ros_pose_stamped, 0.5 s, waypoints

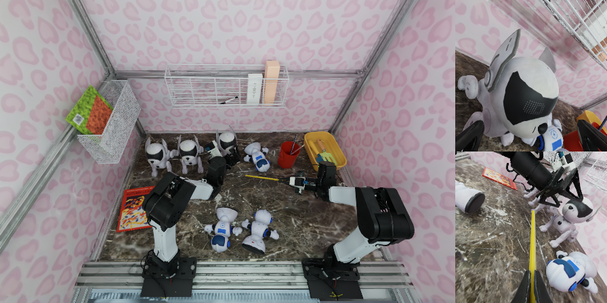R 317 -152 126, 26 95 -19, 86 -14 48, 6. L 460 88 156, 96 -22 -15, -8 -78 63, 97. Camera -116 70 884, 62 2 -79, 1 -100 -1
right_pose: {position: {x: 0.3171, y: -0.1524, z: 0.1260}, orientation: {x: -0.475, y: -0.610, z: -0.587, w: 0.243}}
right_gripper: {position: 0.0056}
left_pose: {position: {x: 0.4601, y: 0.0883, z: 0.1558}, orientation: {x: 0.738, y: 0.175, z: 0.586, w: 0.285}}
left_gripper: {position: 0.0968}

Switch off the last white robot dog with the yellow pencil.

right_pose: {position: {x: 0.3173, y: -0.1523, z: 0.1263}, orientation: {x: -0.474, y: -0.610, z: -0.587, w: 0.242}}
right_gripper: {position: 0.0000}
left_pose: {position: {x: 0.4939, y: 0.0859, z: 0.1461}, orientation: {x: 0.742, y: 0.174, z: 0.584, w: 0.281}}
